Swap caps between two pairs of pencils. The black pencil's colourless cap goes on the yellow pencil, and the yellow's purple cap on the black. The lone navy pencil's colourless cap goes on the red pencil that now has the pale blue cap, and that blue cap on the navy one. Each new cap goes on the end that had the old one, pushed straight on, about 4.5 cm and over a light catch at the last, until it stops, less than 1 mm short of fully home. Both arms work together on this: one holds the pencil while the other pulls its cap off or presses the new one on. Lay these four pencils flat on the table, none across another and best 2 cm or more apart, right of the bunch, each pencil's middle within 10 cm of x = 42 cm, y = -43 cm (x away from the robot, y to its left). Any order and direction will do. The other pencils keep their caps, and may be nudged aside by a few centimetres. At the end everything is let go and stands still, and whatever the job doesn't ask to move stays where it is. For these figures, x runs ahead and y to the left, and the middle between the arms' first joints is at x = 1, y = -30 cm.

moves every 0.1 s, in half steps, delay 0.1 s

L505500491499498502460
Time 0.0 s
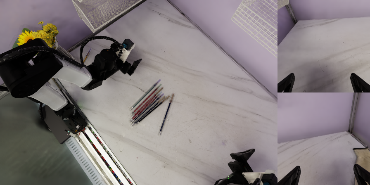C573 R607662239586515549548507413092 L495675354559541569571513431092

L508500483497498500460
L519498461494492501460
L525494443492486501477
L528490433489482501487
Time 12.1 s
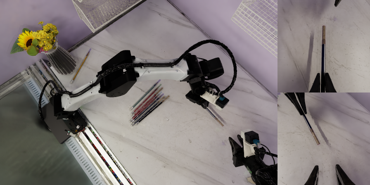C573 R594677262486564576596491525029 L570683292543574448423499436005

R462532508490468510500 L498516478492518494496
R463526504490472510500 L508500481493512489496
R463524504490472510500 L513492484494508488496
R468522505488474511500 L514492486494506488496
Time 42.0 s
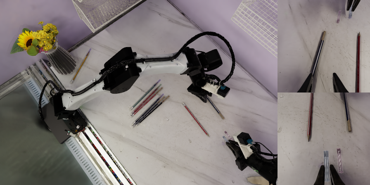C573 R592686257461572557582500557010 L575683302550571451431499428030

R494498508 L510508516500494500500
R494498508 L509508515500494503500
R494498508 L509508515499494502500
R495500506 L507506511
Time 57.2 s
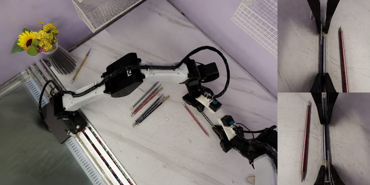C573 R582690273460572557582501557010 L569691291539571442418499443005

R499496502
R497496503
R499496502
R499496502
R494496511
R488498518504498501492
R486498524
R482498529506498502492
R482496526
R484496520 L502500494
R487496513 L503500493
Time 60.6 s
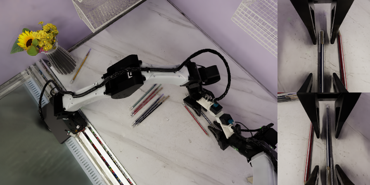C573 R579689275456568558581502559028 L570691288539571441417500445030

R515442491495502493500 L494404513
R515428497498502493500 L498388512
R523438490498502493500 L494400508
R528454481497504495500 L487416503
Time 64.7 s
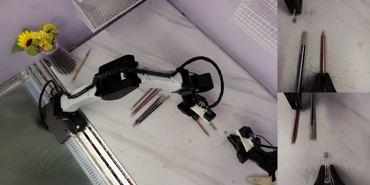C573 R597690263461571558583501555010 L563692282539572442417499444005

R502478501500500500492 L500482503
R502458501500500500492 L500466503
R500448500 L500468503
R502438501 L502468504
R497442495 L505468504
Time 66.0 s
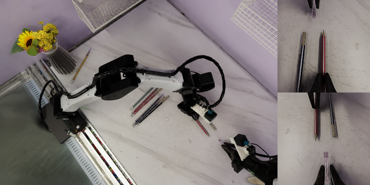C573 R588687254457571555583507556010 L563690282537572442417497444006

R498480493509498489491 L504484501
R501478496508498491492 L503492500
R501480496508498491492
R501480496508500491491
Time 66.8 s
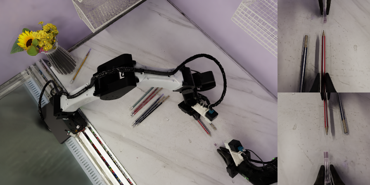C573 R584689250457571556582505556010 L563688282538572442417499444006

R509476505506498492491
R509476505506500492491
R509476505505500494491
R509478505505500494491
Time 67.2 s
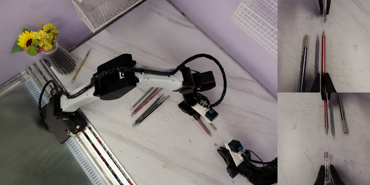C573 R584689250458571556582504557010 L563688282538572442417499444006

R505484504
R503492503
R503496503
hold
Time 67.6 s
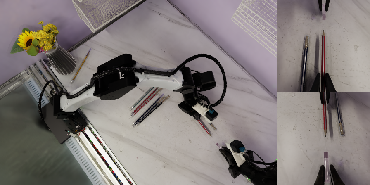C573 R585686251460572557582501557010 L563688282539572442417499444006

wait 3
R499498507
R497500510
R492500517
R491500518
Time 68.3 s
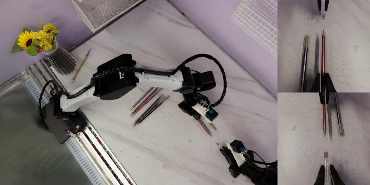C573 R585686251460572557582501557010 L564688282539572442417499444006

R491500518
R487500520
R487500520
R486500517
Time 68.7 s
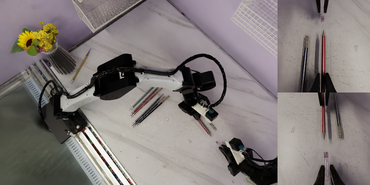C573 R585686253460572557582500557010 L564688282539572442417499444006

R485500519
R485500519
R486500517
R490500512 L497502497
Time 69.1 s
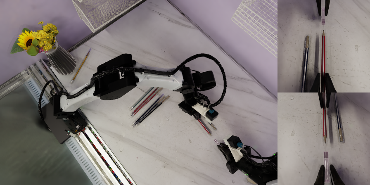C573 R583686255460572557582501557010 L564688282539572442417500444005

R492500509 L497502497
R493500505 L496502499
R493500505 L497502500
R493502505 L496502499
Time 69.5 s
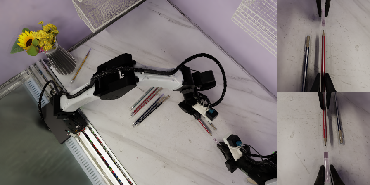C573 R583686255460572557582501557010 L564687282539572442417500444005

R495502506 L497502497
R495502503 L497502497
L497502500
hold
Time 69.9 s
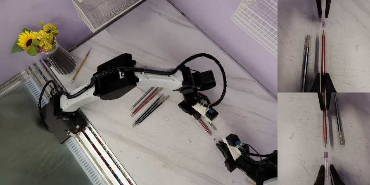C573 R582686256460572557582501557010 L564688282539572442417500444005

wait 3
R498500506503496503492
R497500510506494505492
R492500517506494505492
R491502521508494506492
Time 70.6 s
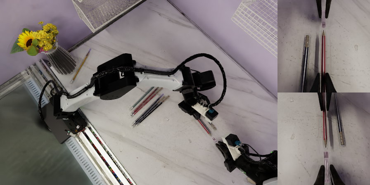C573 R582686256460571557582501557010 L564688282539572442417499444005

R486502527506496505492
R485504532506496505492
R482506535505498504492 L500504503
R480504538505498504492
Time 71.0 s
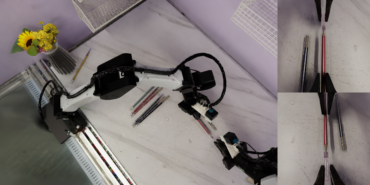C573 R580686258459571558581500558010 L563687282539571441417499444005

R474504538502500504492 L503502497
R470504540 L502502491
R473502537 L502502491
R476500532 L505500491
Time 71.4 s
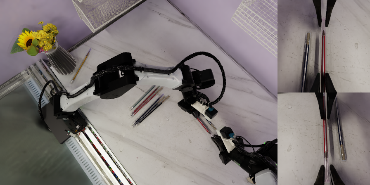C573 R578687263459571557582500558010 L563688283539572442418498443005

R483500525 L503500493
R489502517 L505502497
R492506514 L504506498
R492510509502498501491 L503510497
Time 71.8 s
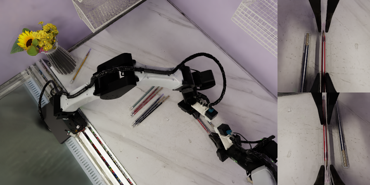C573 R576687265459571557582501557010 L563688283539572443418499443005

R495514506 L503514497
R495516503 L501516496
R497520497499500502492 L501520496
R498522493 L499524494
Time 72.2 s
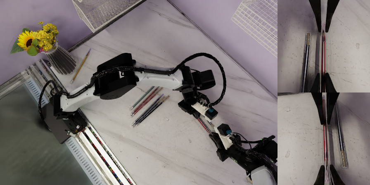C573 R576687265460571558582500557010 L563688283539573443418500443005

R498522493 L499522494
R500518497 L499518494
R500516497 L500516497
R498514499 L500516497
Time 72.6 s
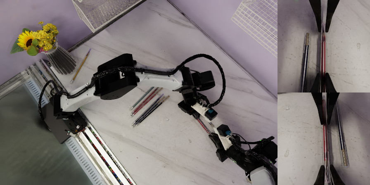C573 R576688265460571558582500557010 L564689283539572443418500443006

R497514497 L500514497
R496514499 L497514497
R494512501 L494510498
R494510501 L494508498
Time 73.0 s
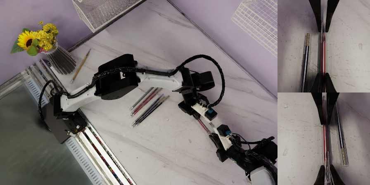C573 R577689264461572557582500557010 L564690283540572443417501444006

R496506502 L496504499
hold
L497496500
R497498503 L497496500
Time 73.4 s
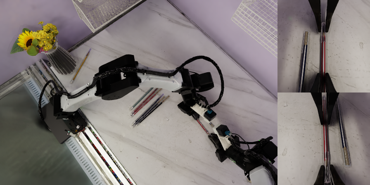C573 R576690264460572557582501557010 L564692282539572442417500444005

R497496503 L497496500
R499496502 L499496502
R499496502 L499496502
R499496502 L500496500
R500496503 L500496500
R500496503 L500496500
R500496503 L500496500
R500496503 L500496500
R500496503 L502496501
R500496503 L502496501
R500496503 L502496501
R500496503 L502496501
R503496503 L502496501
R503496503 L502496501
R502496504501500498519 L502496501498500499532
R503496503501500498519 L502496501498500499532
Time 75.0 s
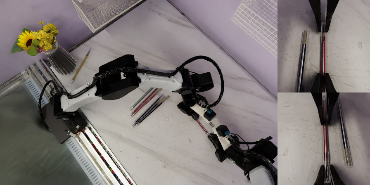C573 R576690264459571557582502557011 L563692282538572442418498443010

R503500500500500497516 L503496503500500497522
R505510491493502497500 L506498505
R506512487490502497500 L505498507
R503512487490502497500 L507498508
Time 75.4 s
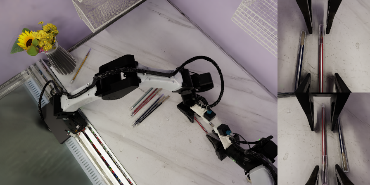C573 R576688266458568560582500558028 L563691281537571441417497444036

R504484488490502497500 L505458507
R504454488491502498500 L505416507
R502432491494502498500 L506392505
R503420493 L506374505
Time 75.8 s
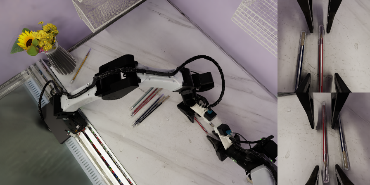C573 R576687265458570558582502558028 L563689281537572441417496444036

R503432484 L498388506504496495500
R500452474 L488412508501494498500
R498476455 L473446514502486501500
R501486442 L464466522500478503500
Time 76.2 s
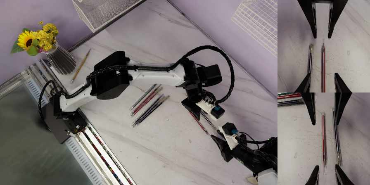C573 R576677265459570558582500558028 L564675282540571441417499444036

R500492423 L450476534503466503500
R496498412 L451474548505454497500
R494508408 L454470563506444492500
R493514407 L460464573507440488500
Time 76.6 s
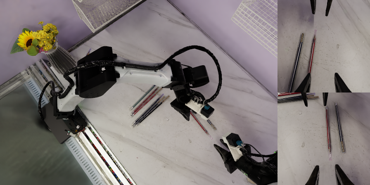C573 R578676255460570559583500556028 L552676283541573446425493434036

R491524408 L463464575508438486500
R490528407 L460468575508436486500
R489528412 L458472574507434488500
R489528414 L455472575507434488500
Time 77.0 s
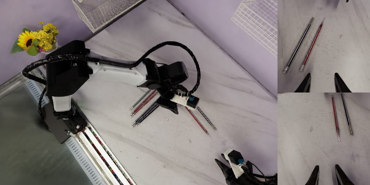C573 R579681241460570559583501555028 L540675290554574460445495417036

R488520432 L454472576507434488500
R486514447 L450472578506434489500
R484508466 L446474577508432491500
R482504478 L444476576508432491500
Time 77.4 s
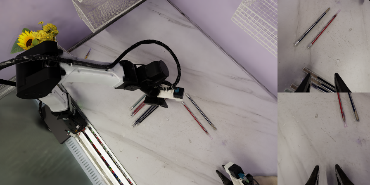C573 R580684232461570560583498556028 L529674297563574477470496405036

R483502483495498503500 L440480575508432491500
R481502485495500506500 L436480577506432492500
R481502485495500506500 L433482577506432492500
R483500486495500506500 L429482576506432492500
